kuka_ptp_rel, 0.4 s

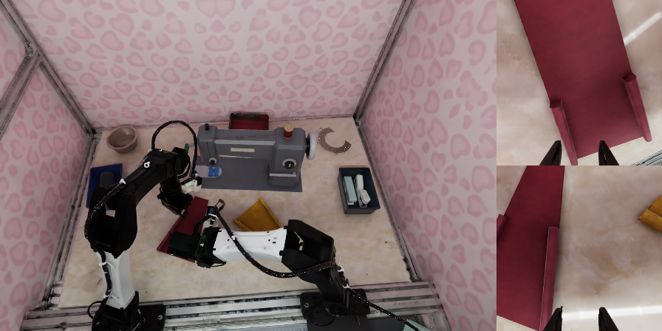R joints 73 112 80 -45 28 78, 200 65 75, 51 6 -86, -12 -98 -13, 29. L joints -20 117 90 -74 8 19, 307 164 63, -25 -5 -97, -60 -77 19, 30. Camera -137 -36 998, 55 -4 -83, -7 -100 0

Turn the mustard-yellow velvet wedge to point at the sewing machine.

R: PTP_REL {A1 -7.57, A2 -11.47, A3 -12.87, A4 4.66, A5 -5.99, A6 -14.73}
R: GRIP(30.3)
L: PTP_REL {A1 -2.17, A2 -2.54, A3 -3.20, A4 3.23, A5 2.21, A6 6.83}
L: GRIP(30.2)
